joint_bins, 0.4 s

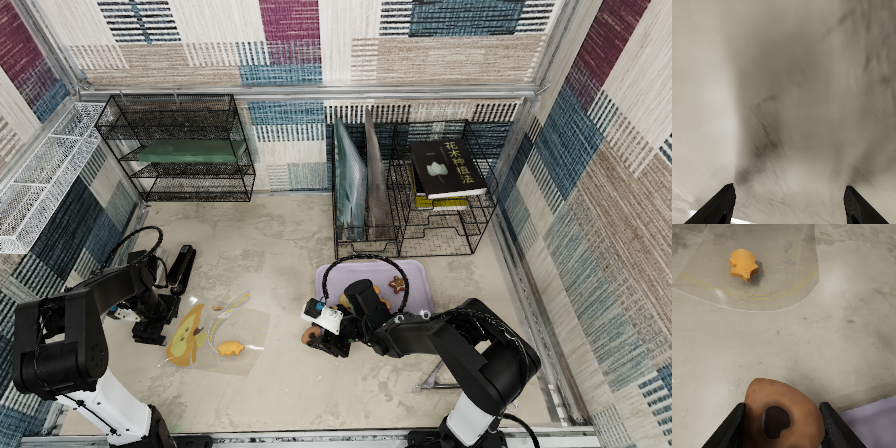R joints 38 94 33 18 -33 -24, 237 -9 57, 15 80 -58, 97 -22 -6, 47. L joints 12 99 55 -46 -2 -70, 275 368 21, 0 3 -100, 99 -13 -1, 70. Camera -123 -68 909, 63 0 -77, -2 -100 -2

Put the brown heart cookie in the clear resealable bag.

147 144 135 144 132 134 9 128 128 128 128 128 128 193
